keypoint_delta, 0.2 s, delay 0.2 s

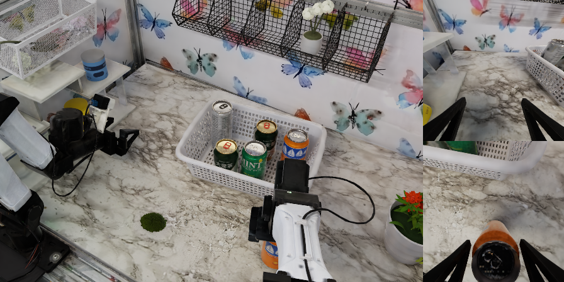R 146 728 486, 7 91 42, 98 0 -17, 84. L -242 723 823, 56 26 79, 82 -4 -57, 93. Camera 823, 0 69 73, 100 0 0

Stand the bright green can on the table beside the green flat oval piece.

R501484501490502494501502503 L500500500
